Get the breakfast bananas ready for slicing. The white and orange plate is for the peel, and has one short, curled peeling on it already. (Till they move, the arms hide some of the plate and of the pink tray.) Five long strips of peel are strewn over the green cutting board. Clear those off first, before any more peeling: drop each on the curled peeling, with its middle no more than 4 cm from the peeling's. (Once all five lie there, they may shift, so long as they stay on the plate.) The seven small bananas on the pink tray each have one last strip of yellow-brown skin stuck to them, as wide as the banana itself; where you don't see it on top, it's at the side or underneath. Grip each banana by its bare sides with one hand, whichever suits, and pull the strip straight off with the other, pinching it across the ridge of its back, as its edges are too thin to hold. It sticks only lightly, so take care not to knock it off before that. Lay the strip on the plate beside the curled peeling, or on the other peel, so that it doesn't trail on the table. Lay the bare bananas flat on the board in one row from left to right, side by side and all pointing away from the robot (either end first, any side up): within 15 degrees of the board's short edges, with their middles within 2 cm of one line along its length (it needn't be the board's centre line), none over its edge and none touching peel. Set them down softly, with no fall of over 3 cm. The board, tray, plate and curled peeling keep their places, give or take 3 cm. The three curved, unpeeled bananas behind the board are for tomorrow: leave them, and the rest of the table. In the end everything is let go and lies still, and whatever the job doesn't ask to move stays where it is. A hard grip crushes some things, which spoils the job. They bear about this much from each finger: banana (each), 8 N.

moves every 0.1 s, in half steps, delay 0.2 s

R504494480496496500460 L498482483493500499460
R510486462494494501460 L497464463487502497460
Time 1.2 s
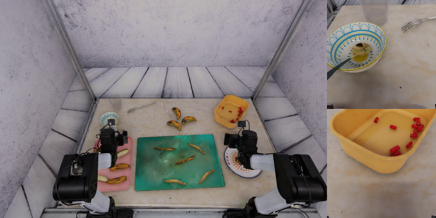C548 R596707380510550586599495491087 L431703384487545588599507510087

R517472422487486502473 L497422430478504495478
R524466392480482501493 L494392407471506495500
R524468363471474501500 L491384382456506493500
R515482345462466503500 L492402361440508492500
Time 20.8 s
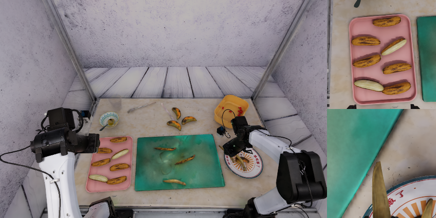C548 R587711353490598519590501543016 L428653335501587549600500499045

R571540485507522501500
R534544505511506499500
R508526521513498500500
R505508524513496500500
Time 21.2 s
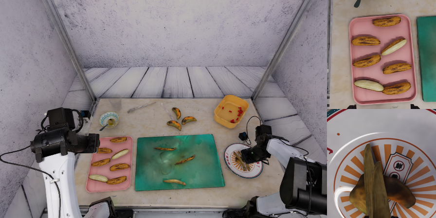C548 R603718345494598519597501524016 L428653335501587549600500499045

R505490529513496500500
R503490525512496501500
R503490519510498502500
R501490515507498501500
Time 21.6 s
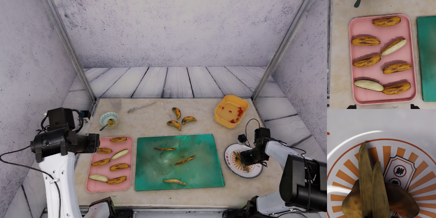C548 R603720347495598521597500525016 L428653335501587549600500499045

R500492513505498502500
R500492509
R502492508
R502494508
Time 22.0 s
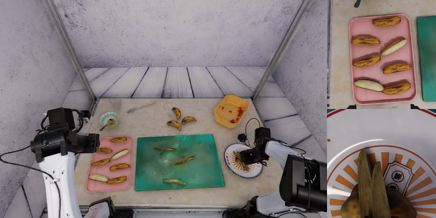C548 R603720348494597522597500526016 L428653335501587549600500499045

R502494508
R501494506
R502496504
hold
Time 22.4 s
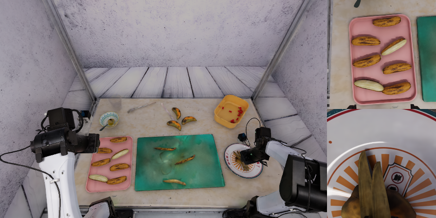C548 R603719348493597523597500526016 L428653335501587549600500499045

hold
hold
R500498500500500500513
R500498500500500500513
R500500500500500500508
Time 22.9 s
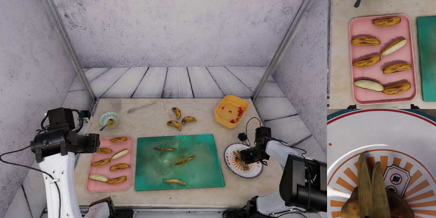C548 R603719349494597524597500526020 L428653335501587549600500499045

hold
hold
hold
R500478496
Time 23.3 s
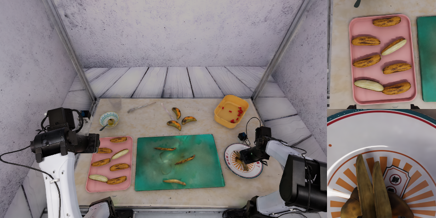C548 R603719349494597524597500526028 L428653335501587549600500499045

R500456496
R471434495500478500500
R439424494502456499500
R397448491498428501500
R366476486494408501500
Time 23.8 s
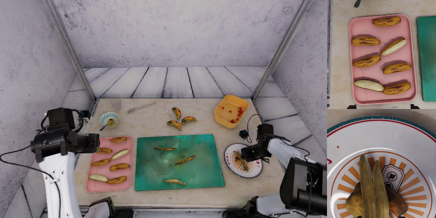C548 R601710350493596526595498532028 L428653335501587549600500500045

R356496484491398500500
R358502488493394499500
R360504493494392501512
R361504495496392500512
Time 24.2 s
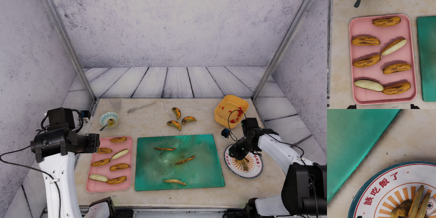C548 R579706350482597518567499575028 L428653335501587549600500500045

R361502495498392501506
R361502491497390499500
R371502488496396500500
R382504487495402498500
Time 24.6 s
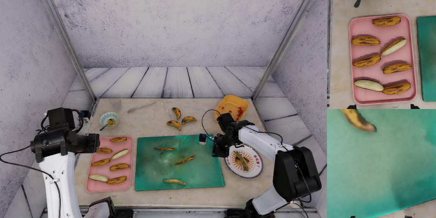C548 R555706353475597506516498599039 L428653335501587549600500500045

R413506483493422499500
R437506477492438497500
R471508474492462497500
R488508475492478497500
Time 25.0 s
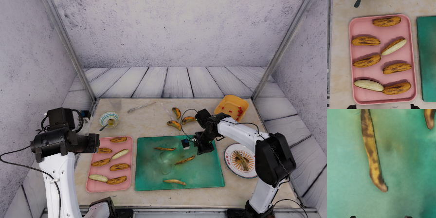C548 R538706354475597497473496596039 L428653335501587549600500500045

R499510476491488495500
R501510479492492497500
R499508480492494497500
R498508483492496497500
